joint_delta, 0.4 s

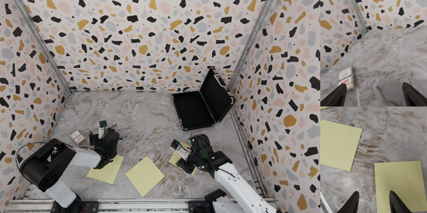R joints 24 53 36 -43 -17 -28, 189 -170 114, 32 45 -83, 82 -57 1, 44. L joints -33 97 28 38 -62 -10, 356 254 97, 81 53 -25, 46 -84 -28, 84. Camera -125 -54 887, 64 -2 -77, -1 -100 2

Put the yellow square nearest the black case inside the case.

R507562423614495479501 L597478500384540337499
